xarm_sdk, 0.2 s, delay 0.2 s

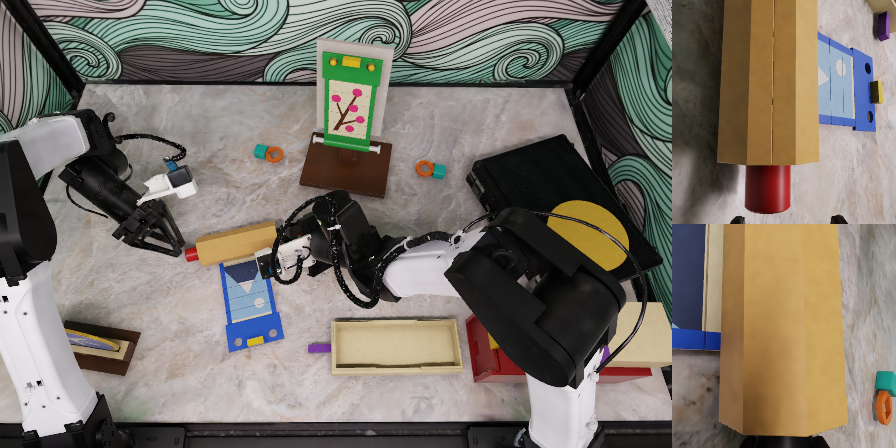R 348 72 33, 46 68 -57, 65 18 74, 24. L 317 260 53, -40 -67 -63, -72 -19 67, 39. Camera 11 -5 708, 47 -1 -88, 0 -100 1
right.set_servo_cartesian([348.4, 72.1, 33.0, 127.6, -21.4, 130.6])
right.set_gripper_position(214)
left.set_servo_cartesian([316.5, 260.4, 53.0, 133.2, -23.9, -51.7])
left.set_gripper_position(353)

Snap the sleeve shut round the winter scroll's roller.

right.set_servo_cartesian([349.5, 73.5, 35.5, 126.9, -22.0, 131.2])
right.set_gripper_position(0)
left.set_servo_cartesian([315.8, 243.6, 31.8, 135.6, -25.7, -52.0])
left.set_gripper_position(365)
